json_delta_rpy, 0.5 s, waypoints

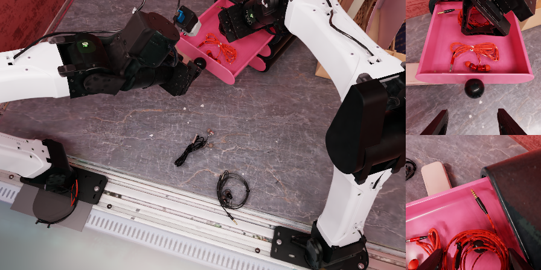R 427 0 176, 42 43 -80, 72 -69 0, 66. L 274 73 188, 69 -31 -65, -42 -91 0, 52. Camera -89 -65 704, 39 11 -92, 27 -96 0

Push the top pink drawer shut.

{"right": {"position": {"x": -5.5, "y": -2.2, "z": 3.5}, "rotation": {"roll": -0.2, "pitch": 0.9, "yaw": 1.0}, "grip": 0.90}, "left": {"position": {"x": -0.5, "y": 0.6, "z": 0.4}, "rotation": {"roll": 0.6, "pitch": 0.6, "yaw": 0.1}, "grip": 0.58}}
